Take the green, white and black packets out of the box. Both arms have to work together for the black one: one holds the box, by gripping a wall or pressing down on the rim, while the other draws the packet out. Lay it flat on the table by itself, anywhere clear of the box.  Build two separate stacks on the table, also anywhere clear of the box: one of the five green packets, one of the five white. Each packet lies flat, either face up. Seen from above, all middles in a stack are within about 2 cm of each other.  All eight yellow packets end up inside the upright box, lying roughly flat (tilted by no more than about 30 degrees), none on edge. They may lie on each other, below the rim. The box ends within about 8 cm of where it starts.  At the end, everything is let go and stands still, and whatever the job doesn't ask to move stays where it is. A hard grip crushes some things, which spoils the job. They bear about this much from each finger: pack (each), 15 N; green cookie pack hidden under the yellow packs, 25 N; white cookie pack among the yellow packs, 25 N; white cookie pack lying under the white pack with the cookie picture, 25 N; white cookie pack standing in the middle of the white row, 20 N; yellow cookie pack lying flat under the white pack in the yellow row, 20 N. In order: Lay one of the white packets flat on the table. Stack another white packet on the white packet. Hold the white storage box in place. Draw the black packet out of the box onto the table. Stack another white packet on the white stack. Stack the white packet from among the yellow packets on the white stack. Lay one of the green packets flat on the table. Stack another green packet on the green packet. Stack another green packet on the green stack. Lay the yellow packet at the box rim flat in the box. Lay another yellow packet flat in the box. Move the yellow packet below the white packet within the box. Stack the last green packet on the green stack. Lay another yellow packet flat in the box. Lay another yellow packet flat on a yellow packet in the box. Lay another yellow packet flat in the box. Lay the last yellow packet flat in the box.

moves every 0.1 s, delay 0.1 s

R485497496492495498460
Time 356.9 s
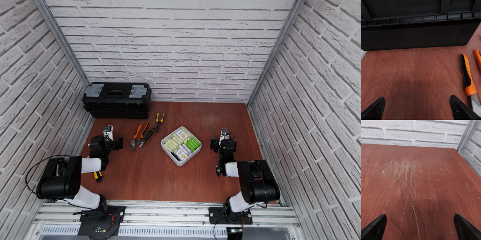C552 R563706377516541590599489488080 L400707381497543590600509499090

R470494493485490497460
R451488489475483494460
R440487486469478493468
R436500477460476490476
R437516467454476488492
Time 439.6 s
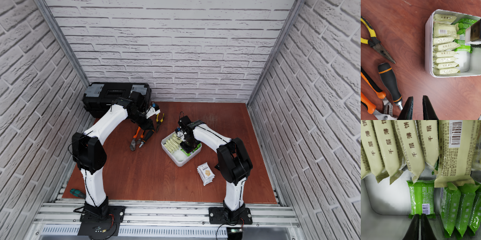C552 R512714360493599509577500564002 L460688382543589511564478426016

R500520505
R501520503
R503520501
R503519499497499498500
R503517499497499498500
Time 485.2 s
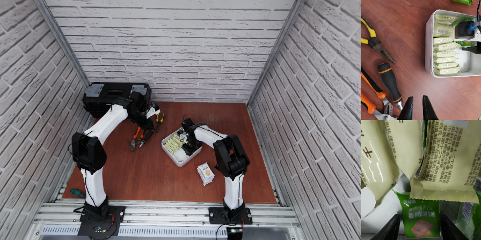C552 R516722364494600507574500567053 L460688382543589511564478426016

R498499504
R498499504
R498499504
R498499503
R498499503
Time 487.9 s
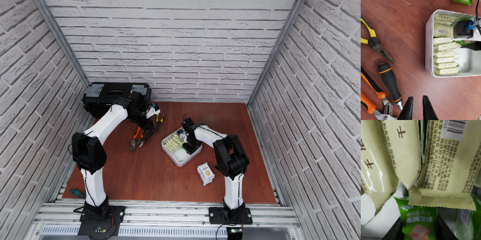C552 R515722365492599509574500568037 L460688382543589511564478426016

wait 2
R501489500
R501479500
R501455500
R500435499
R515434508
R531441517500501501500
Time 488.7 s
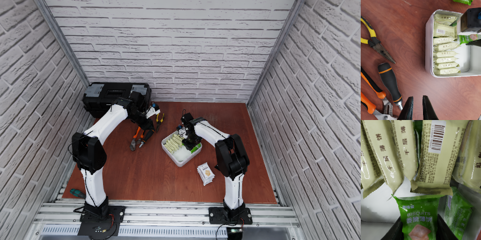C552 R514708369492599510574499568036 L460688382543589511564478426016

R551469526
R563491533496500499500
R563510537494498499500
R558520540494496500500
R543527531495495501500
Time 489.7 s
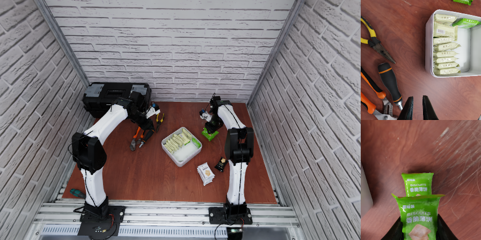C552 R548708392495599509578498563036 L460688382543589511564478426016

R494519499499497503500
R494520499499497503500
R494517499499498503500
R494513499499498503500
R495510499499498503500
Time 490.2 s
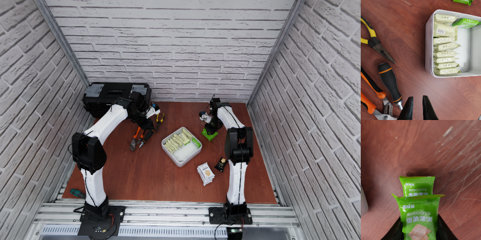C552 R548712392495599509577498564036 L460688382543589511564478426016

R495509498499498503500
R495509497499498503500
R496507497499498502500
R497504499
R498501501
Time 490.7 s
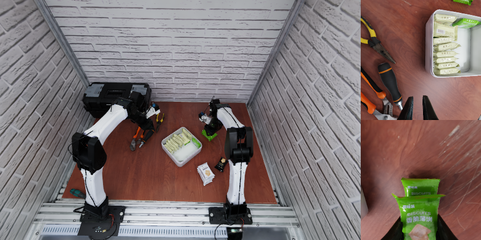C552 R547714391493599509576500565036 L460688382543589511564478426016

hold
hold
hold
hold
R500493499500500500514
R500486499500500500514
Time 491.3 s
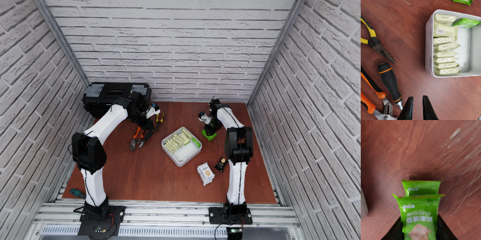C552 R547714391492599509576500565041 L460688382543589511564478426016

R500475500500500500508
R499464500
R485460488
R472463473498501500500
R454474454497502499500
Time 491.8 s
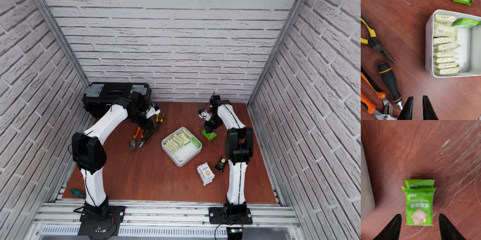C552 R541706389492599508574501567049 L460688382543589511564478426016

R444479445499504499500
R447487447502506499500
R453493458504507500500
R473504481506509500500
R489512496507509500500
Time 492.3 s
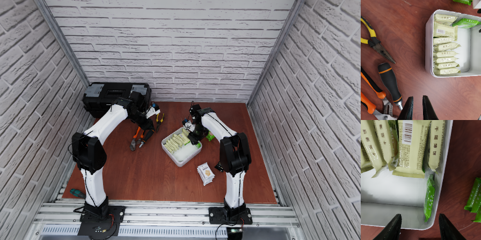C552 R519708368493600502573504568049 L460688382543589511564478426016

R501506507507508500500
R504496510507506500500
R502488512508504500500
R503487510506504500500
R504487508505504500500
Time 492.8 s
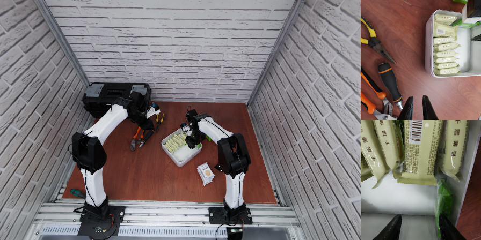C552 R519711369493600504575503566049 L460688382543589511564478426016

R505487506505503500500
R504488506505503500500
R503489505504502500500
R502493503
R501498501
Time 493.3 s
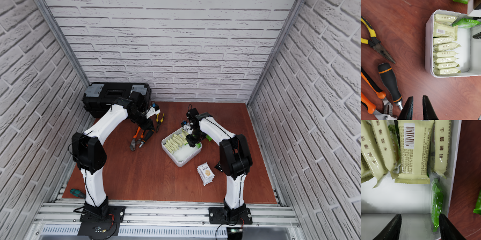C552 R520708370493599509577500564049 L460688382543589511564478426016

hold
hold
hold
R504501503500500500460
R509502506500500500460
R512503508500500500474
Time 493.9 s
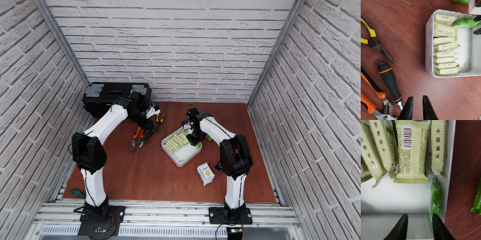C552 R521708371493599509578500563010 L460688382543589511564478426016

R513504510
R507505506
R502508503499497500500
R498513500498496500500
R497516500498496500500
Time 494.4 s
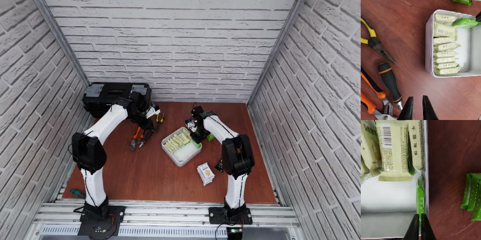C552 R525708373493599511579499561002 L460688382543589511564478426016

R497519499498497500500
R498522498497497500500
R498522496497497499500
R499521495496497499500
R499519495496498499500
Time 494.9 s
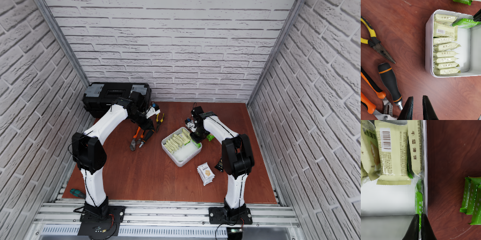C552 R525709374493599513579498562002 L460688382543589511564478426016

R499518495496498499500
R499518495496498499500
R499518494495498499500
R499515494496498499500
R499509496497498500500
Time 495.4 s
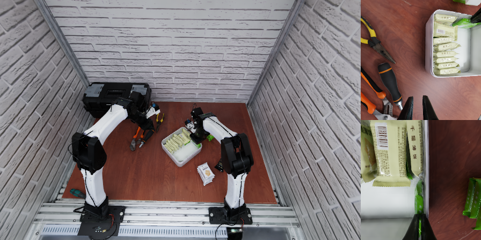C552 R525712374493599510578499562002 L460688382543589511564478426016

R499503498
R500502498
R500502498
R500502498
R500502498
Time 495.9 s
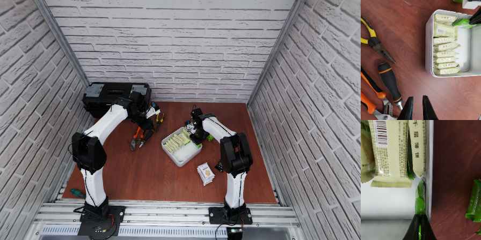C552 R525713374493599510577499563002 L460688382543589511564478426016

R500501498
R500501498
hold
R500501498
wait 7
R493499493
R486498487
R481496483
R477493479
R483493484
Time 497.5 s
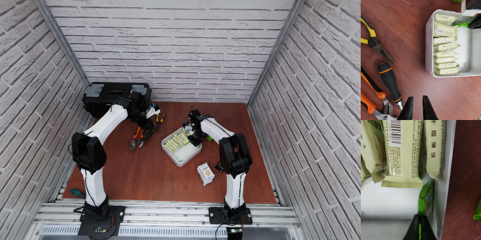C552 R520714369493600506576501565002 L460688382543589511564478426016

R493489495503503500500
R498485505506504501500
R499484508506503501500
R505480514507503501500
R512476520507502501500
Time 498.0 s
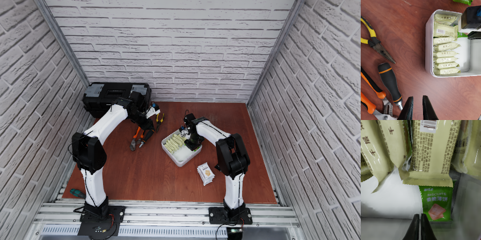C552 R518716365494600503576503565002 L460688382543589511564478426016

R511476520507502501500
R507477518507501501500
R502482512506499501500
R500484508506499501500
R499485509506499501500
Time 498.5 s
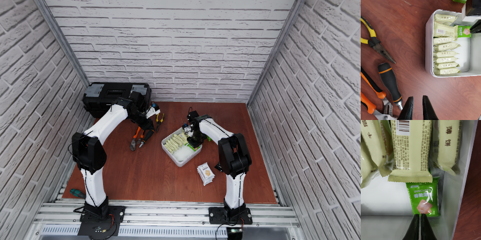C552 R521713368494600504578502562002 L460688382543589511564478426016

R498485509506499501500
R498485509506499501500
R499487508505499500500
R500492505503500500500
R501498502
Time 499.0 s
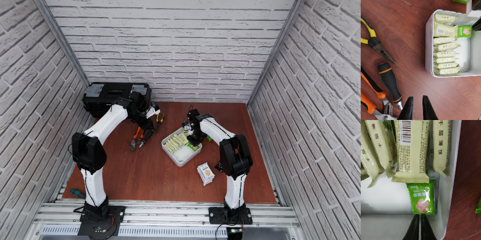C552 R521709370493599509577500563002 L460688382543589511564478426016

R501502500
R501503499
R500502499
R500502499
R500502499
R501502499
R500502499
R500502499
R500502499
R500502500
R500502500
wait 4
R505502503506499493500
R511502506512499486500
R515503509517500480500
R517499512521500477500
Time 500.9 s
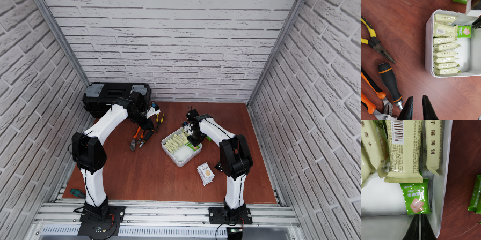C552 R523712370503599513576489565002 L460688382543589511564478426016

R512493514519501484500
R509490514515502491500
R506495512511502497500
R504501508508502499500
R502514504506502500500
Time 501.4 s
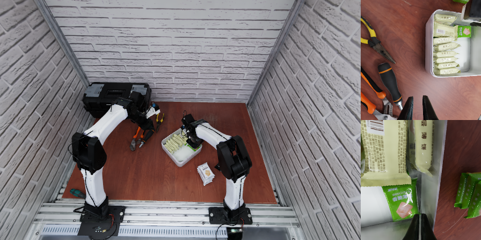C552 R526714372517595525572471563002 L460688382543589511564478426016

R501524504505502500500
R500524505505502500500
R499520506504501501500
R499514505504501500500
R500512503
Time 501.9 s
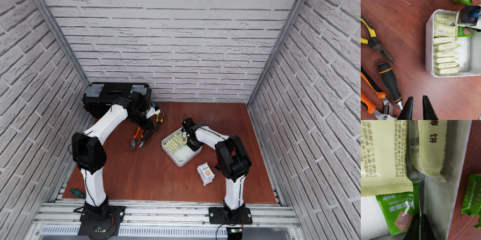C552 R526719372517595527572469562001 L460688382543589511564478426016

R500512502
R500512501
R495512496497501505500
R489512491492501510500
R484511486488501514500
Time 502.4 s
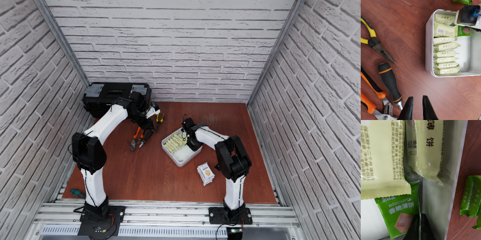C552 R526719373517594528572468562001 L460688382543589511564478426016

R477510482485501519500
R480510484487501515500
R485511486490501511500
R491511488492501506500
R493510489494501505500
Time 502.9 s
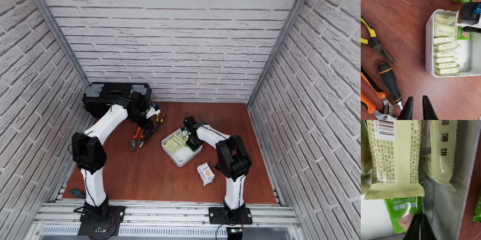C552 R522719371505598521576483563001 L460688382543589511564478426016

R495499490490500509500
R497487492486500513500
R492481488488500511500
R491477488493500507500
R487478484496499503500
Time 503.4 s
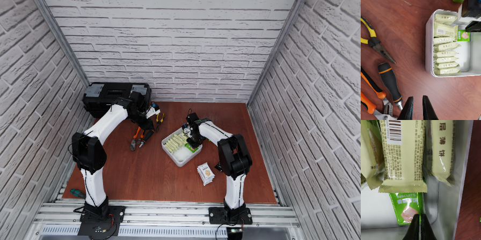C552 R521715369495599509578498563001 L460688382543589511564478426016

R484475483
R488476490
R493479496503500501500
R499483500503501501500
R499485502504501501500
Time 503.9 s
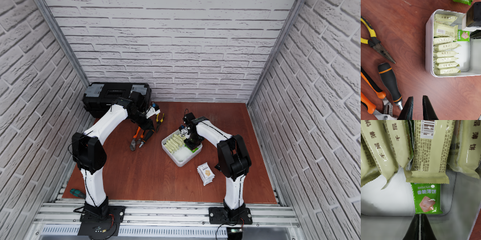C552 R517713365495600505577501564001 L460688382543589511564478426016

R499485503504501501500
R499485503504500502500
R499487503504500501500
R499491503503500501500
R499496502
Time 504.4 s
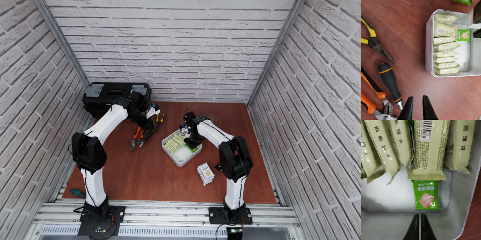C552 R517709366493599509577500563001 L460688382543589511564478426016

hold
hold
hold
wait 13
R500502500500500500540
R500502500500500500540
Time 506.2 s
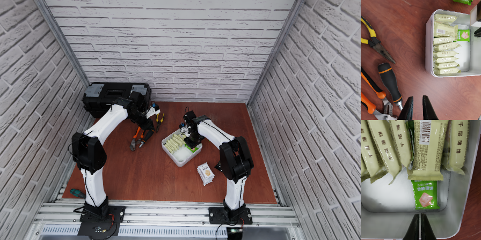C552 R517709366493599509577500563019 L460688382543589511564478426016

R500502500500500500533
R500502500500500500512
R500501500500500500507
hold
hold
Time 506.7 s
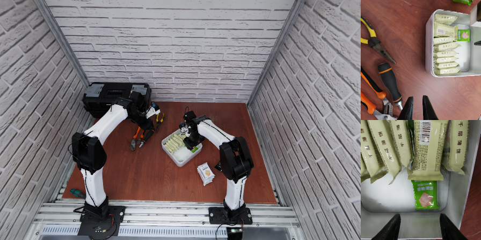C552 R517709366493599509577500563052 L460688382543589511564478426016

hold
R502507503503494496500
R505513507506488493500
R505527506506489493500
R505538505504492495500
R503537506502495497500
R500529508502496499500
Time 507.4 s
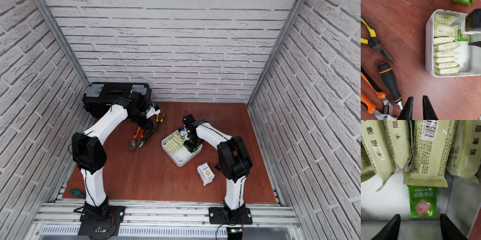C552 R518719366499599512572493569052 L460688382543589511564478426016

R498515509503497500500
R499509505502498501500
R500506502
R501504500
R502504499
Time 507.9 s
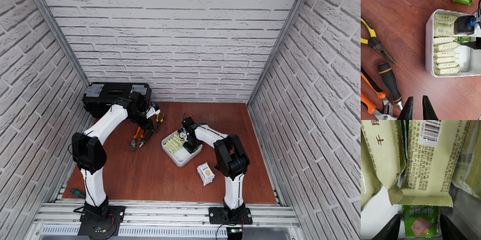C552 R518721369498599515571491570052 L460688382543589511564478426016

R502504498
R502504498
R502502498
hold
hold
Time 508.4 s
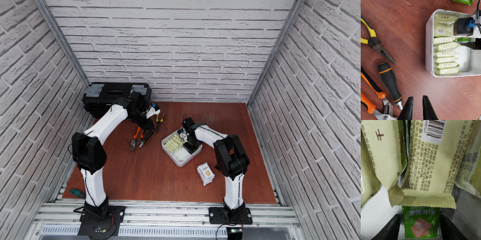C552 R518722368498599514570491571052 L460688382543589511564478426016

hold
R500500500500500500495
R500500500500500500495
R500500500500500500495
R500500500500500500495
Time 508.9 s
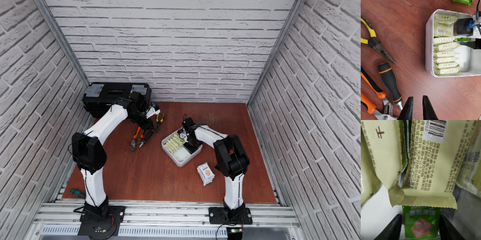C552 R518722368498599514570491571047 L460688382543589511564478426016

R500500500500500500495
R500500500500500500495
R500500500500500500495
R500500500500500500495
R500500500500500500495
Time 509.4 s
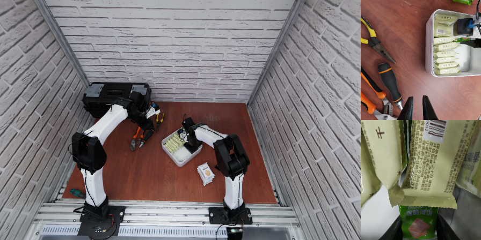C552 R518722368498599514570491571039 L460688382543589511564478426016

hold
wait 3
R500490500
R500481500
R500458500
R499437501
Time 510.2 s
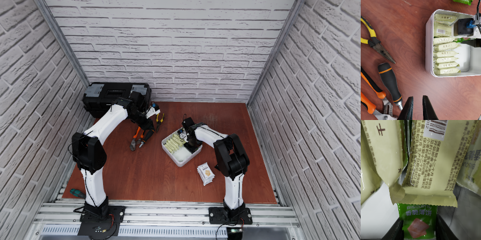C552 R518720367499599512570492571037 L460688382543589511564478426016

R509428511501501501500
R521428516500502502500
R542451525498503502500
R557473530495504503500
R562495534492503503500
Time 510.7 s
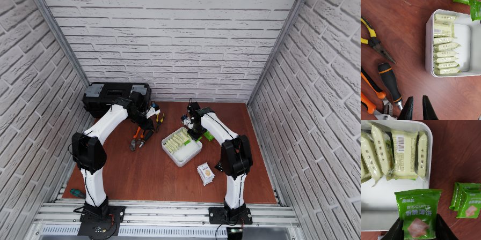C552 R527698379496598517574491567037 L460688382543589511564478426016

R559506536491501503500
R542514528493499503500
R528515519495497503500
R511511506497496503500
R499506502499496503500
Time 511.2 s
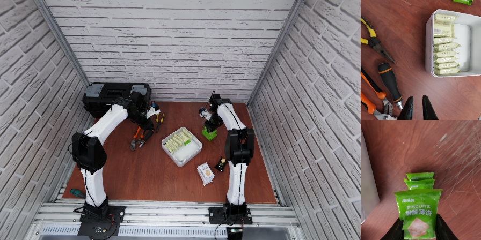C552 R548705391495600508577499564037 L460688382543589511564478426016

R496504501500497503500
R497507501
R497510500
R497512501
R497507502
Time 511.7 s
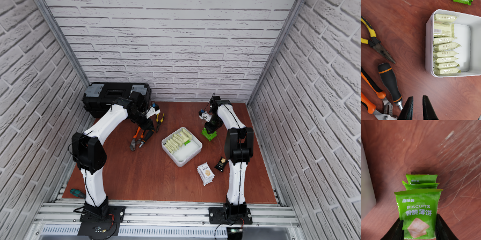C552 R547709391493600507576500565037 L460688382543589511564478426016

R497502503
R497500503
R497500502
R498499501
R498499500
